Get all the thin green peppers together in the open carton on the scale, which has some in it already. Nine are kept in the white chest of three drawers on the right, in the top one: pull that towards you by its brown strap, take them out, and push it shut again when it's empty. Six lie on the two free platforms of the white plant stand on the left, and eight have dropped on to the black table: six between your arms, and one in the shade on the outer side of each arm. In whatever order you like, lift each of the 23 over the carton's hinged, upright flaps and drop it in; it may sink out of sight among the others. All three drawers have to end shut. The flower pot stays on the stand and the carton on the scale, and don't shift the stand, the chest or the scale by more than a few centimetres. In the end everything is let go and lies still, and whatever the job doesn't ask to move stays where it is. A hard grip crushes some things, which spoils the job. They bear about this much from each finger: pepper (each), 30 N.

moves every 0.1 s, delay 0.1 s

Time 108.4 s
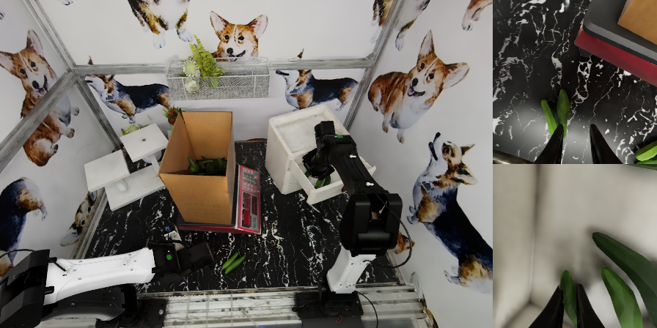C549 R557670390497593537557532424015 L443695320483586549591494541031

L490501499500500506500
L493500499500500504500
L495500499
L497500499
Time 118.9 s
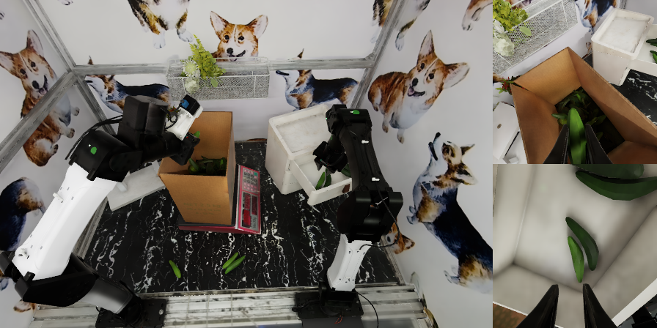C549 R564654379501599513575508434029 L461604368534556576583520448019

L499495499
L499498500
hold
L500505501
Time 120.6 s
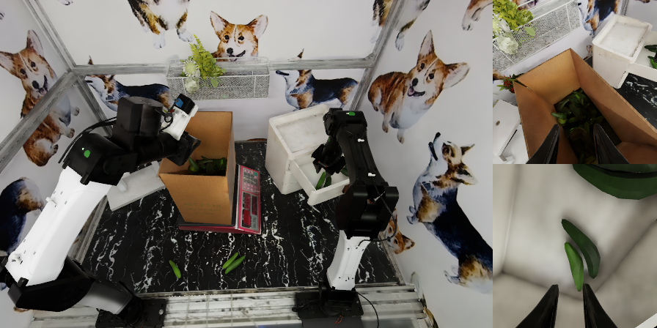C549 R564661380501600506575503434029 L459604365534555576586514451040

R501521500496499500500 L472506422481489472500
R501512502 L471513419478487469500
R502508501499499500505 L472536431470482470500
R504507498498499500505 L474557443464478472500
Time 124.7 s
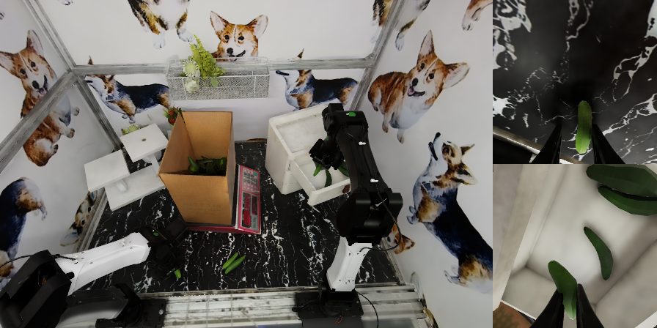C549 R559651384501596527582515444014 L433710311499600497574503567034

R435411506537455491500 L505503504503502498495
R431415506538454491500 L505502503502502499495
R427415504539454492500 L505500503502502499494
R425412501541455493500 L504500503502502499494
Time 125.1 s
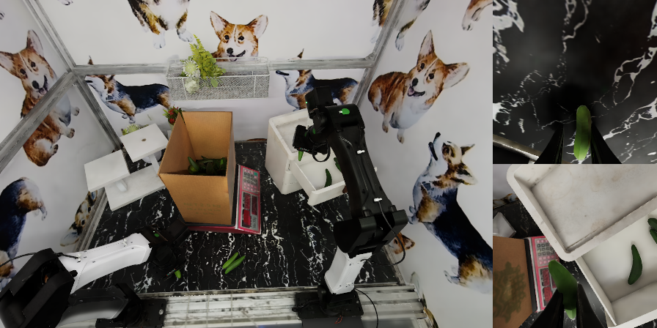C549 R539631386488585552598519491014 L434711311500600498574502567029

R425408498544457494500 L504500503502501499494
R424406495546459495500 L503500502502501499494
R424405491547461497500 L502500502501501499494
R424403490548463498500 L501500501501500500494
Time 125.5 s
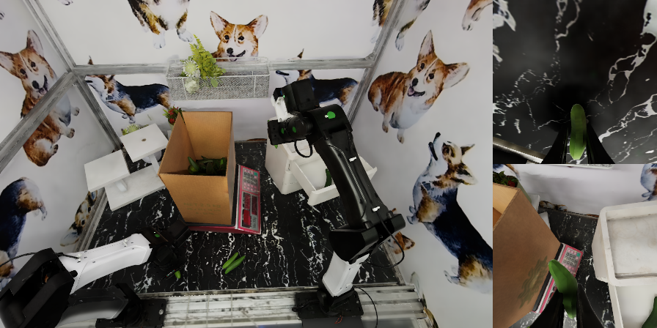C549 R515616386467568566592507538014 L434711312501600499575500566020

R423407487547467501500 L500500501500500500494
R422413486545469503500 L499500500500500500494
R420441487533474504500 L499500500500500500495
R419463488524477504500
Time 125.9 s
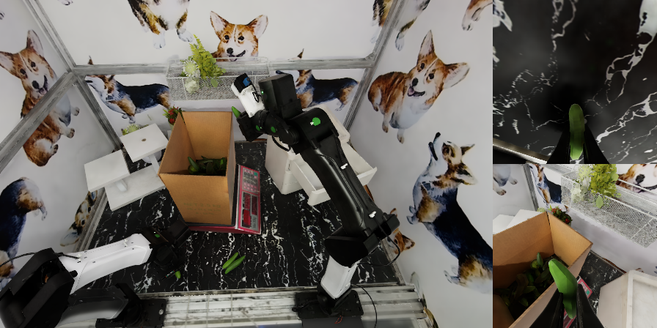C549 R490599383444544570573487567014 L435711312501600499575500566015

R431486489513483503500
R444498489507487502500
R464495491505492503500
R476489492505495504500
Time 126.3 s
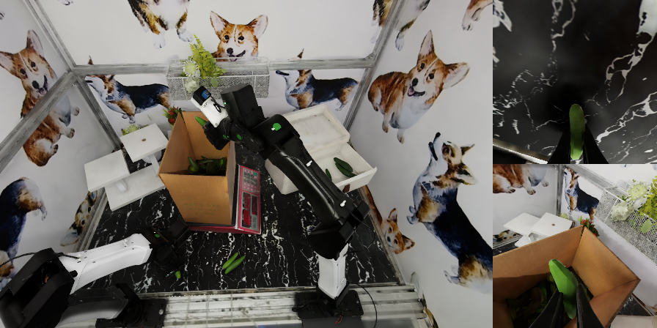C549 R466607380433545560558481579014 L435711312501600499576500565014

R487477493506497506500
R493473494507498506500
R496471495507498507500
R498469495507498507500
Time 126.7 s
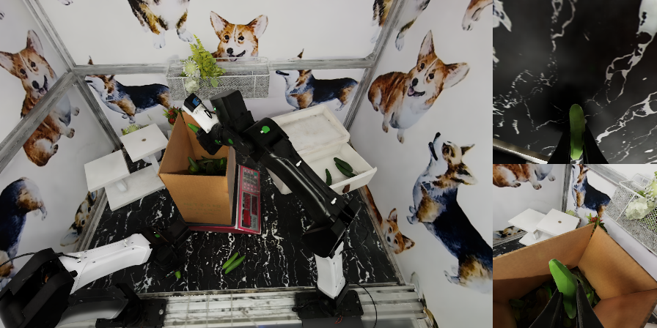C549 R463610379433546558556481581014 L435711312501600499576500565014

R498468495507498507500
R499468495507498507500
R499471495507499506500
R499480496505499504500
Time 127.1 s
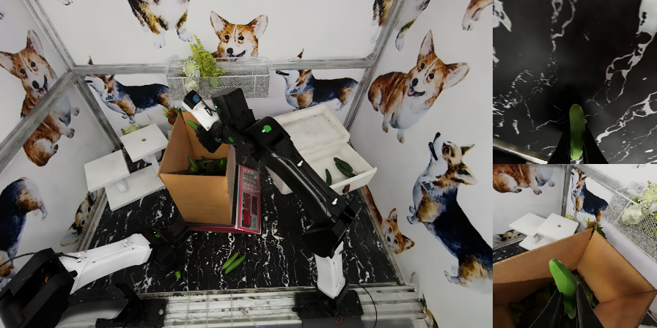C549 R463606379431542559556480580014 L435711312501600499576500565014

R500488496503499502500
R502490497
R503494498
R503496498
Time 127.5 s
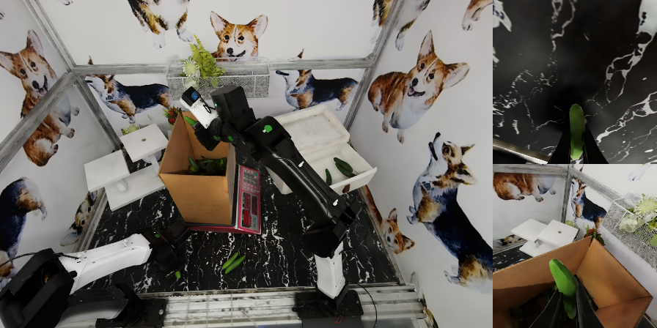C549 R462603379430539559556479580014 L435711312501600499576500565014

R503497498
R503497498
R503498498
R502498499
hold
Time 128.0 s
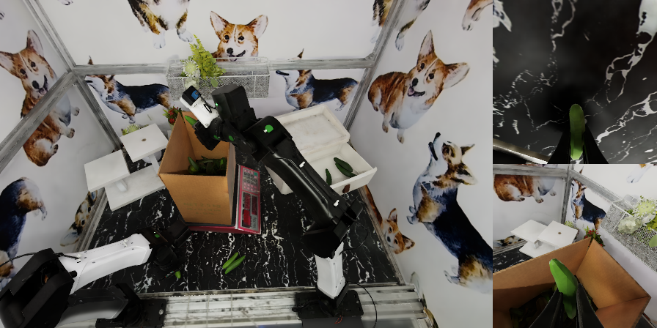C549 R462602378429538560556479580014 L435711312501600499576500565014

R501502500
R500503501
R500503501
R500503501
R500503501
R500503501
R500503501
R500503501499500500526 L495488493497501502500
R500502501499500500526 L489475486495502505500
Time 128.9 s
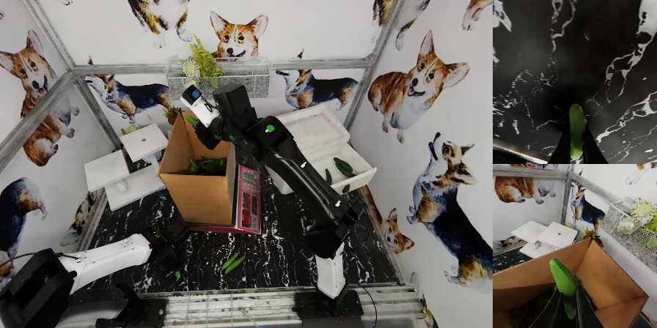C549 R462601378429537560556479580019 L435711312501600499576500565014

R515508500491506501516 L494452491499504502500
R530514499484511502500 L501434500504506497500
R555517500477519503500 L509420510512509491500
R576515502473525505500 L511415512517511488500
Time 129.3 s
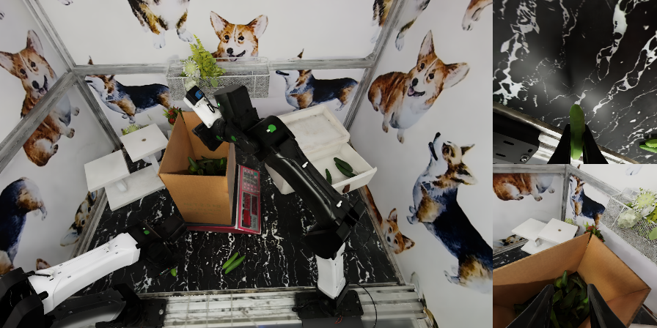C549 R466603378432542560560485579039 L435697312504600503578495563014

R589517502473531505500 L513412514522512486500
R592523500472533503500 L515410516525513484500
R588538499472533499500 L515409515528513484500
R585548500472533496500 L515407515530513484500
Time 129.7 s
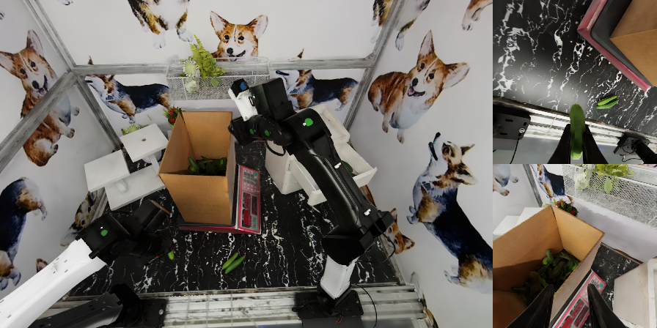C549 R493605380448554567580504559039 L439669317522594526580468550014

R583558499471534493500 L515405516533514485500
R582559498472534492500 L516402518536514485500
R581557496473535492500 L517400521538514488500
R581555494474536492500 L519396524540514489500
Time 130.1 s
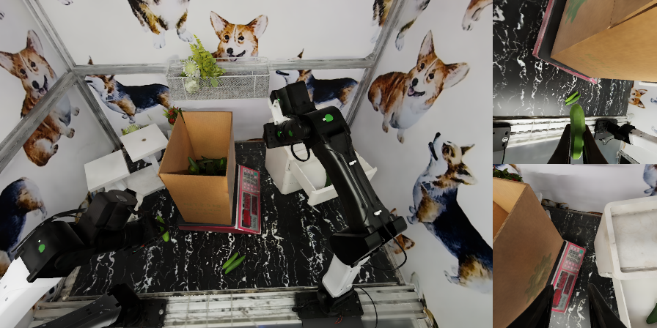C549 R519619383474573563596510528039 L442640320540577550578443525014

R581554493476537492500 L522395533541512492500
R580556493476537492500 L523396541541509495500
R579559495477537492500 L525405554539505501500
R577558497478537493500 L525412563538503505500
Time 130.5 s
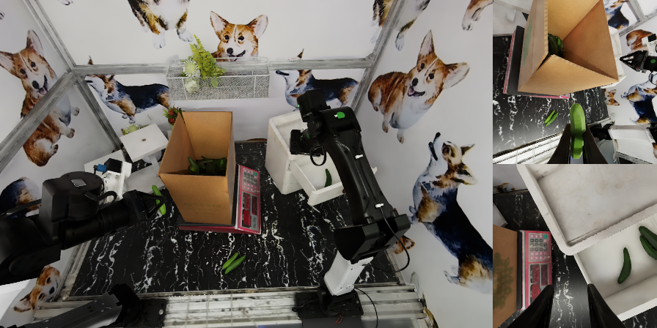C549 R543633383500587550599506490039 L447613327551554567576436494014

R567556497480533493500 L526433574535502515500
R559552496482529494500 L526451579532503523500
R543541494485521495500 L524476572525505528500
R533533494487515496500 L521493564520507530500
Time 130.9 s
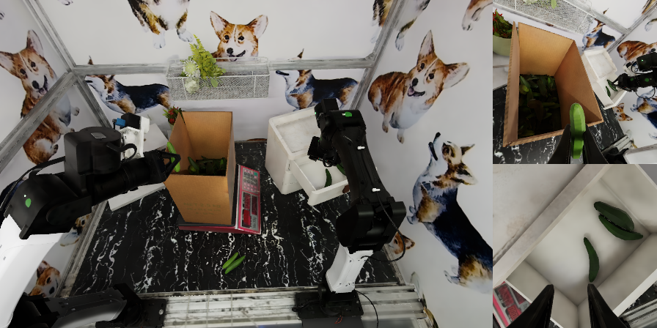C549 R563647384517593532591497459039 L455601349545547576586455477014

R520523494490509497500 L515498547514506522500
R512517493492506497500 L512491535512504513500
R507514493493504497500 L507482522511502505500
R506513493493503497500 L504478514510501500500
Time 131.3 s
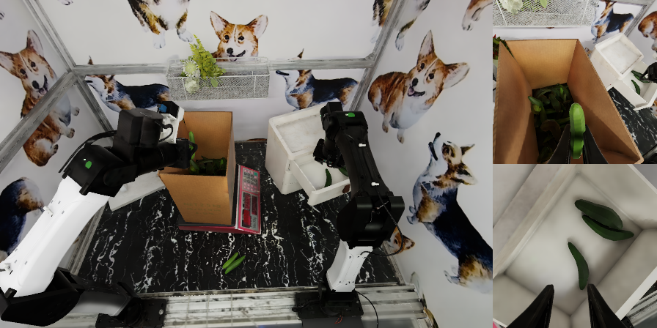C549 R568651384521594527588494452039 L460608363537555575593479470014

R506512493493503497500 L502477510510500498500
R506512493493503498500 L502477509509500496500
R505511494494502498500 L502477509509499496500
R504509496495501499500 L502477509508499495500
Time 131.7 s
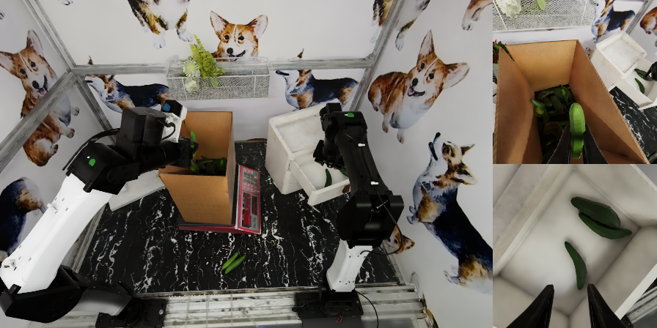C549 R569652383522595524587492451039 L460608364536555576593482469014

R503504497 L503479508508499495500
R502500499 L503484507506500496500
L503493505503500498500
L502498503
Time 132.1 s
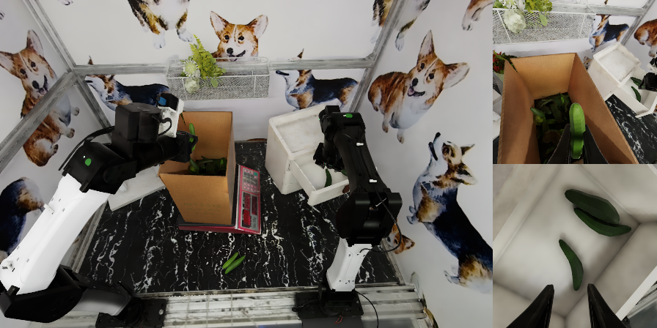C549 R570654382523595520586489451039 L461603366537548579593481468014

R499498501
R499498502
R500498502
R500498502
R499498502
R499498502
hold
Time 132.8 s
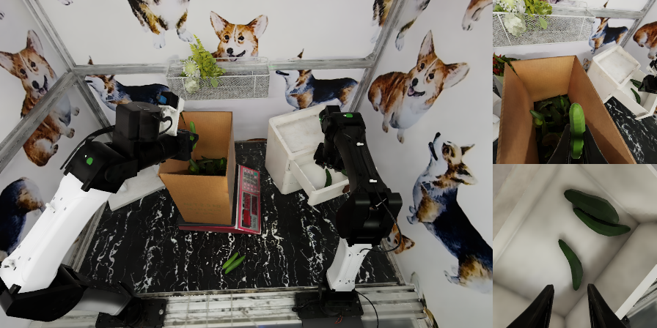C549 R570654382524595520586489451039 L461602367537547580593481468014

hold
hold
hold
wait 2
R501505492494504496500 L500501499500500500527
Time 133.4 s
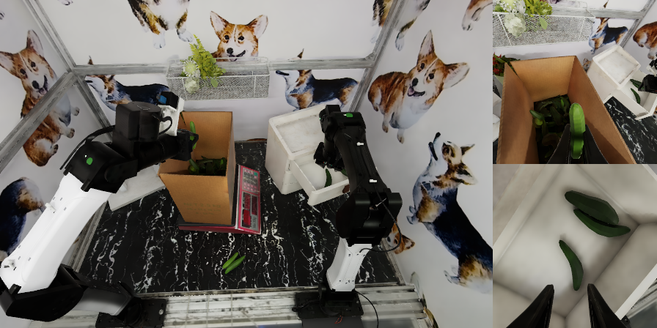C549 R570654382524595520586489451039 L461602367537547580593481468014

R503510485487507492500 L500500499500500500527
R502521487484508490500 L503504485499506505516
R499530491483506490500 L506508471498511509500
R501534495489504492500 L511509449498520513500
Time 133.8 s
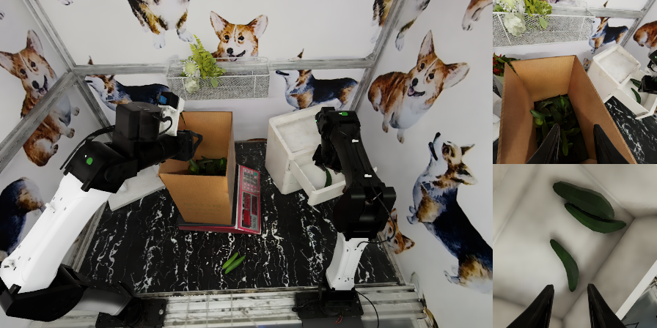C549 R571658381529595510583480448039 L461603366537548579593482467040

R506533499495502495500 L515508430499527514500
R508526494497502496500 L516511417499533515500
R508518492498502497500 L517519413497535516500
R506507494500501498496 L519541426491532519500
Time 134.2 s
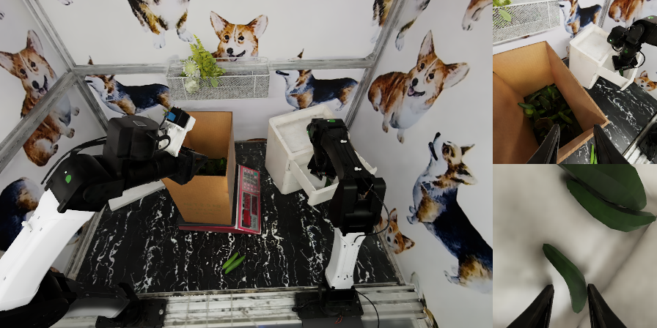C549 R571669380533594500581471449039 L468603347551553568582492444040

R506506492 L521561439486528522500
R506506493498501498494 L520580459483521526495
R505505492498501498494 L520587470482516527495
R505505493497501498494 L520589480481511527494
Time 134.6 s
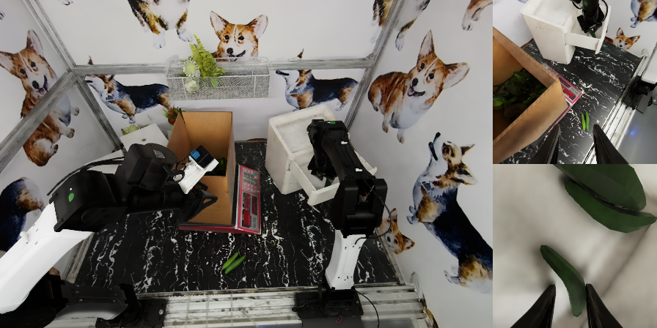C549 R571669380534594502581472448034 L476618329556570545564498424037

R503505493498501499494 L519589483481508527494
R503505494498501499494 L517588485482504525494
R502505494498501500494 L514588485482502523500
R500504495498500500494 L512588486483499521500
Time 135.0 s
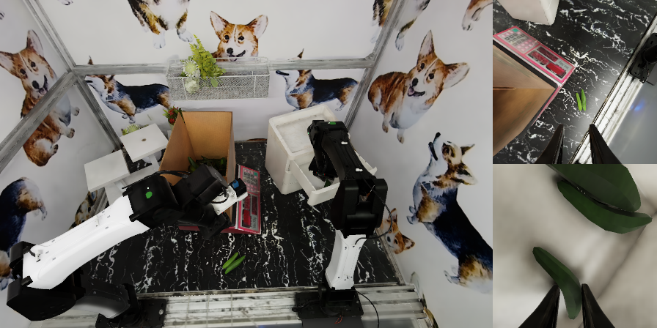C549 R572669380536593502580470448025 L483645325537589526558500419029

R499504495498500501494 L514586488484497519500
R499503496498500501494 L514584488486496518500
R499502497499500501494 L513582488488496516500
R499501498499500501494 L508572488490497514500
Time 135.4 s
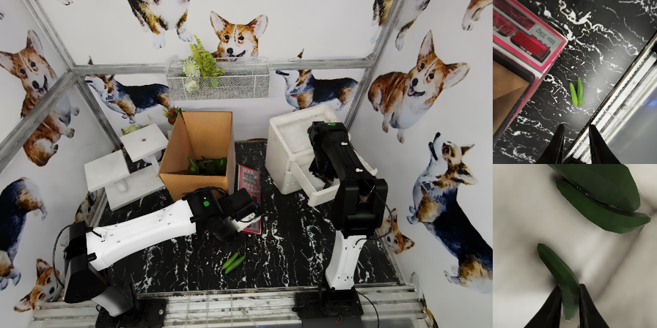C549 R573670379536593501580469448019 L488676323513599509560500420029

R498501499500500501494 L503563488492497512500
R498500499500500501494 L499547488493498510500
R499500499500500501495 L495537487494499509500
R499499500500500501507 L493524489495499507500
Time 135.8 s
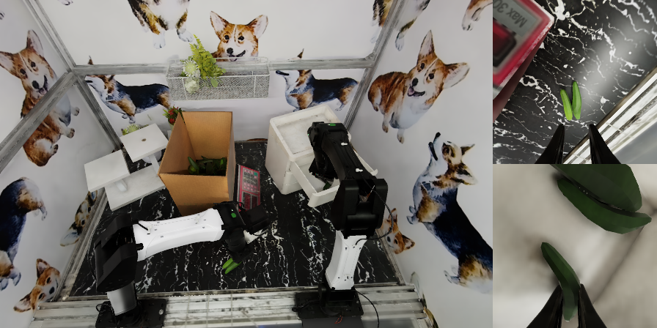C549 R573670379536593500580469449017 L490691321504600504561501421029

L491515490496499506500
L490510491497499505500
L490508491497500505500
L489508491497500505500
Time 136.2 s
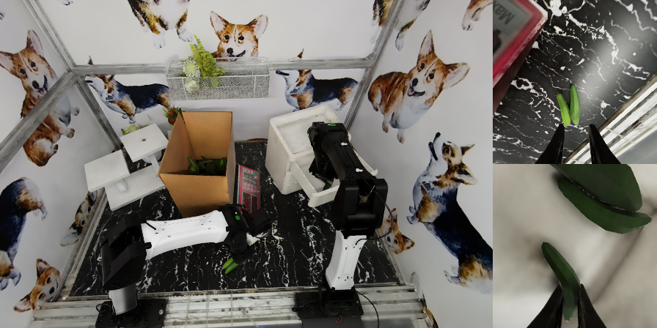C549 R573670379536593500580469448017 L491693321503600503561501421029

L489508490497500505500
L490507491497500505500
L494504494498500503500
L496502497
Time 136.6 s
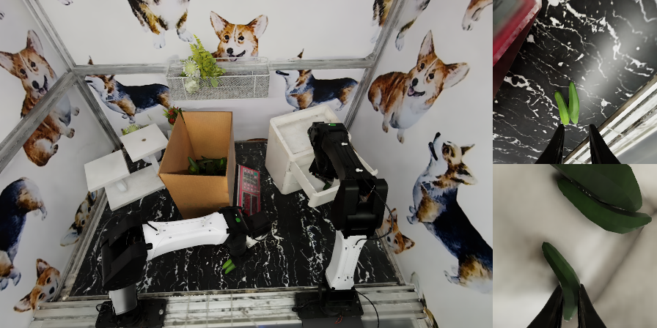C549 R573670379536593500580469448017 L490695319501600502561501421029

L496502498
L496502499
L497501499
hold
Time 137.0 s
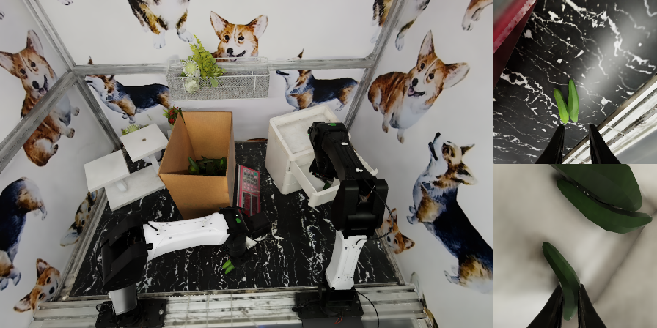C549 R573670379536593500580469448017 L489695319500600501561501421029

hold
hold
hold
R498490500503502501500 L504509501501500498500
R497480500507505502500 L507518502502500495500
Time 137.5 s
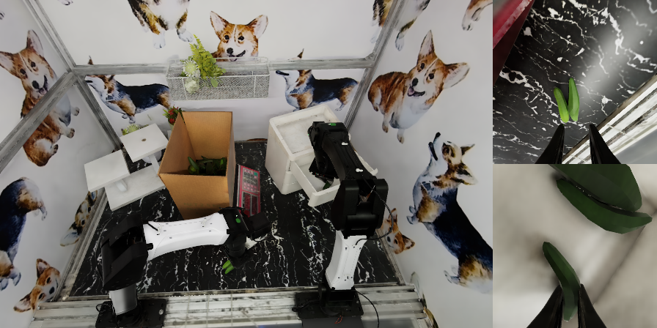C549 R573670379536593501580470448017 L489696318499600501561501421029

R491458504515504504500 L506529501502500496500
R486440507522502504500 L507535501502500496500
R473419512531494505500 L506529501501500497500
R461409512535487505500 L504522501501500498500
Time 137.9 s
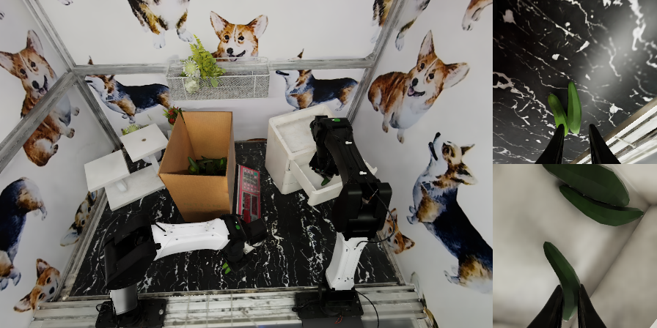C549 R570661380530595509580480444017 L486705317498600500561501421029

R445413511533476505500 L506510502
R437420513531469504500 L506506502
R432428514529464502500 L503505504
R429430516530462501500 L502505506
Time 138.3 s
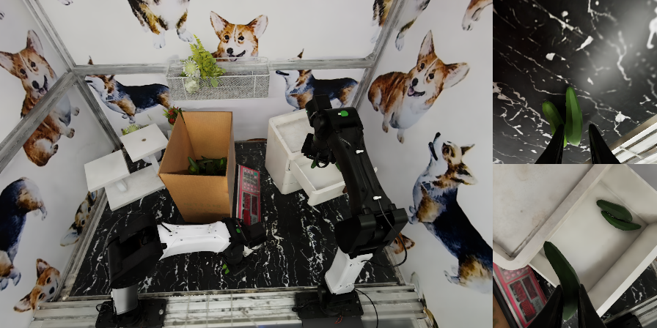C549 R550635381513588545594504466017 L486708317498600500561501421029

R426428515532462501500 L502507506
R425425513535462501500 L503508504
R424422511537463501500 L503510503
R424419509538464502500 L503512503
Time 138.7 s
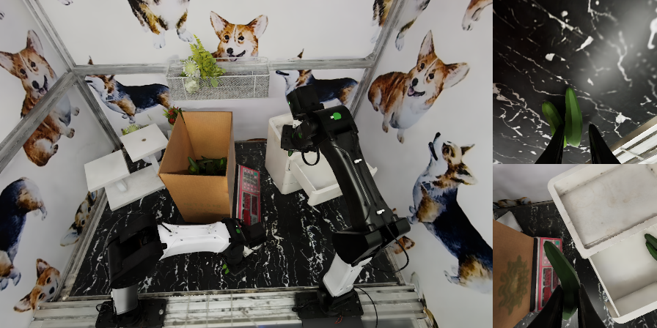C549 R529622381491578562600510502017 L486708317498600500561501421029

R422417507540465503500 L503512503
R421417505541467503500 L503512503
R418425503539468502500 L503511503501500499495
R417429502539470503500 L502510503501500499495
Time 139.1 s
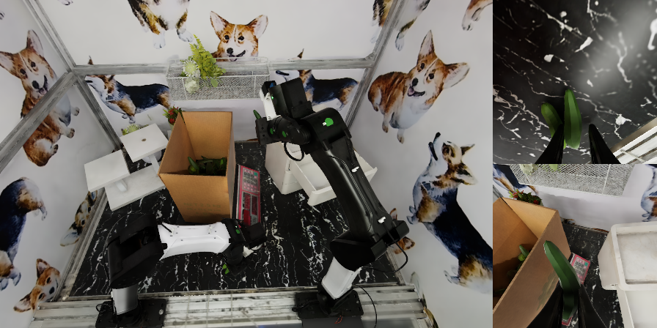C549 R503603379460555573589504546017 L486709317498600500561501421027

R415450504533472501500 L502510503500500499494
R413471504528474498500 L502510502500500499494
R422492504521479495500 L501505503500500500494
R434504503516483493500 L500502503501500500494
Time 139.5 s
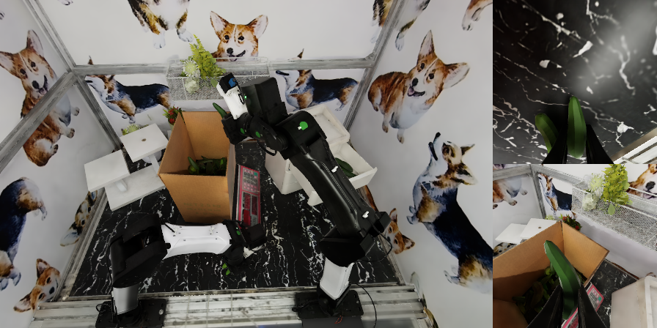C549 R480598378442543569574492567017 L487711317499600500561500421020

R453503503512489496500 L500502502500500500494
R465498503510493499500 L500502502500500500494
R478487503510497503500 L500502502500500500494
R486479504510499505500 L500501502500500500495
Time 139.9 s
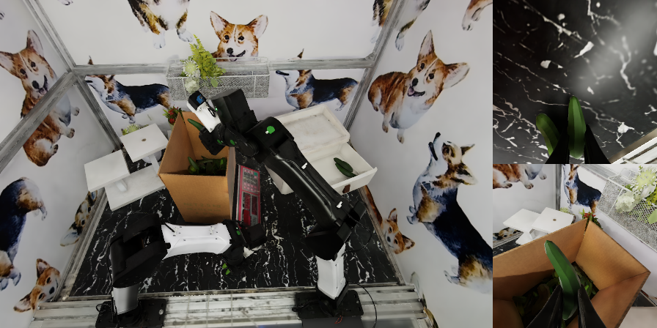C549 R466608377437548561562482577017 L487711317499600500561500421015

R491476505510500506500 L500501502500500500495
R493477505509500506500 L500502501500500500507
R493478505508500506500
R493478505508501506500
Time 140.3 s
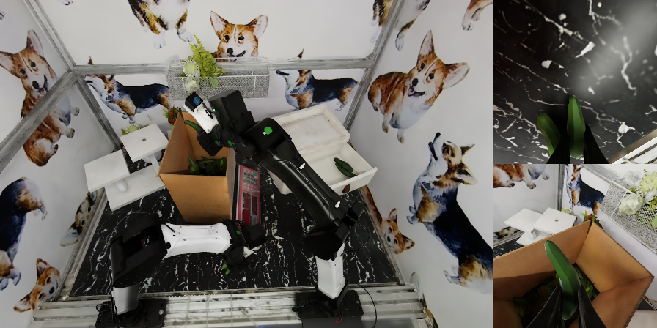C549 R465607377436547562561481577017 L487711317499600500561500421015

R494480504507501506500 L500502501
R494483504506501505500
R497490504504501503500
R499494503503501502500
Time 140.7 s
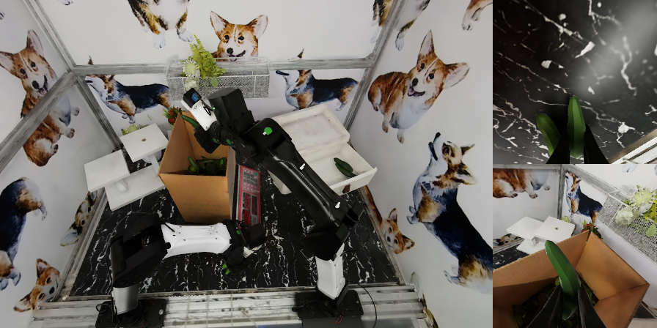C549 R463603377434541563561480577017 L487711317499600500561500421015

R500498502
hold
R501504500
R501505499
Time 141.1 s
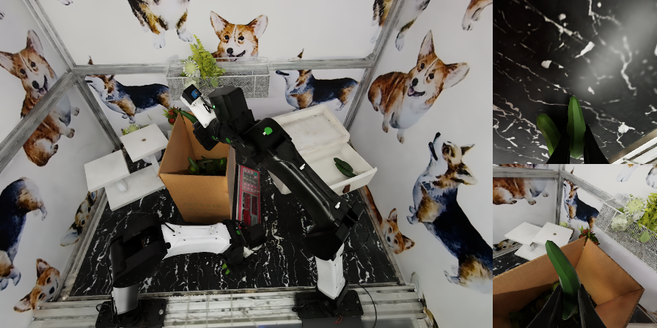C549 R463601378434537565562479575017 L487711317499600500561500421015

R501505499
R501503499
hold
R501498498
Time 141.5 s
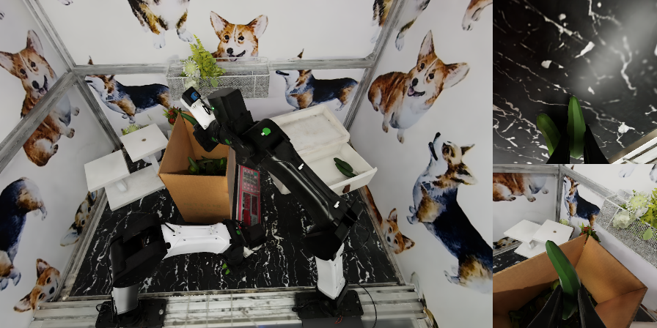C549 R463603378434539565562480576017 L487711317499600500561500421015

R502498498
R502497498
R501497498
R502496498
R502496498
